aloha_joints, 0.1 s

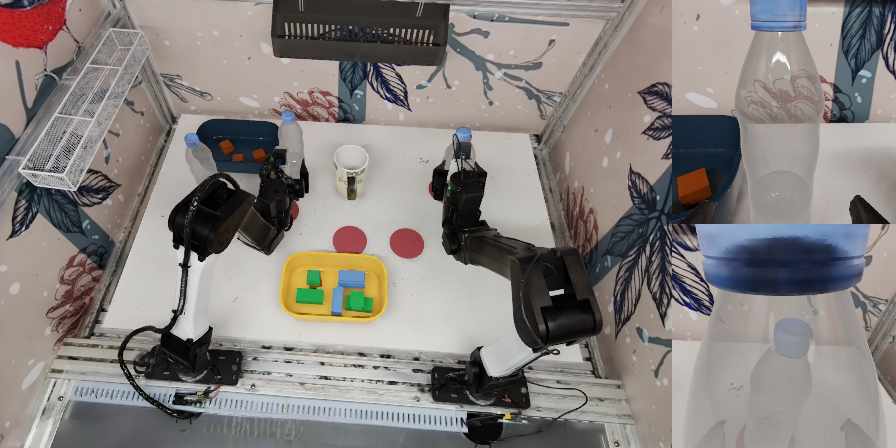R joints 16 89 41 37 24 -5, 453 -255 200, 97 -16 -19, -13 -98 17, 63. L joints -23 123 49 72 -23 0, 504 161 113, 100 -1 -6, -1 -100 0, 72. Camera -192 -7 946, 53 3 -85, 7 -100 1
[-0.404, 2.155, 0.859, 1.261, -0.397, -0.008, 0.79, 0.272, 1.557, 0.717, 0.642, 0.420, -0.083, 0.70]

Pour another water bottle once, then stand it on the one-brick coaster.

[-0.404, 2.155, 0.859, 1.261, -0.397, -0.008, 0.80, 0.368, 1.590, 0.789, 0.682, 0.490, -0.123, 0.25]
